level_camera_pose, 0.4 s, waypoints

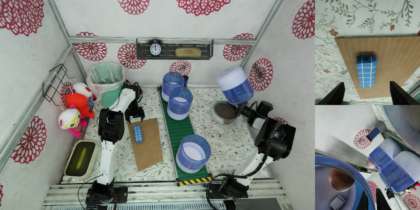R 470 703 589, -65 13 75, -44 74 -51, 11. L -118 804 506, 6 98 -20, 97 -1 22, 69. Camera 888, 2 78 62, 100 -2 0
R618676397435513575456574449011 L471701376506598480597499522069

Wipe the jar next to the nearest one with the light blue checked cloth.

R609676400430513571459574446000
